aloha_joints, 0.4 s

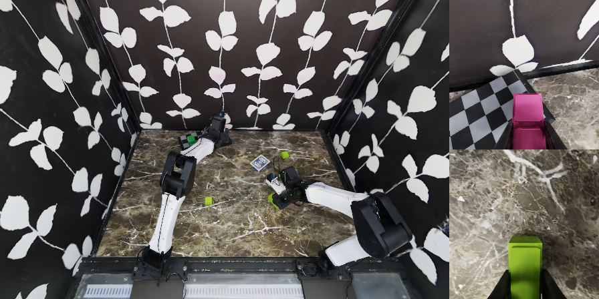R joints 25 87 42 -26 -3 -10, 271 -174 34, 28 18 -94, 55 -83 1, 31. L joints -22 138 111 -7 -9 -6, 621 82 118, 82 -16 -55, -19 -98 1, 31. Camera -136 81 884, 64 -1 -77, 0 -100 2
[-0.393, 2.403, 1.936, -0.121, -0.165, -0.104, 0.33, 0.436, 1.512, 0.725, -0.447, -0.047, -0.167, 0.33]

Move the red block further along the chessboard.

[-0.401, 2.628, 2.290, -0.325, -0.325, -0.232, 0.18, 0.436, 1.512, 0.725, -0.447, -0.047, -0.167, 0.18]
